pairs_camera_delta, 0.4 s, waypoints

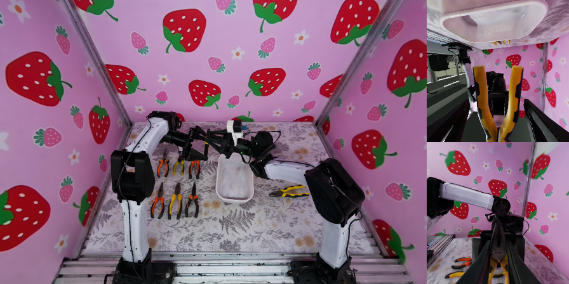R -13 -17 666, -96 -27 -6, 19 -79 59, 28. L -24 25 721, 94 32 9, 21 -80 57, 87. Camera 797, -1 -64 -77

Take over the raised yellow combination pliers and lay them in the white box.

R: position x=+2 y=-4 z=-9 rotation rx=+1.0 ry=-0.6 rz=+0.5 grip=-28 | L: rotation rx=-0.1 ry=+0.0 rz=+0.0 grip=-60
